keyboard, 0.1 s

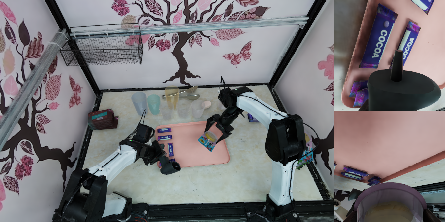R 174 758 426, -52 80 -31, 63 11 -77, 68. L -67 818 358, 49 85 20, 74 -53 42, 33. Camera 886, -4 79 61, 100 5 0

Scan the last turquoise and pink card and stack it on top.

R> d8 r1 x11 L> d3 r1 s1 e1 x33
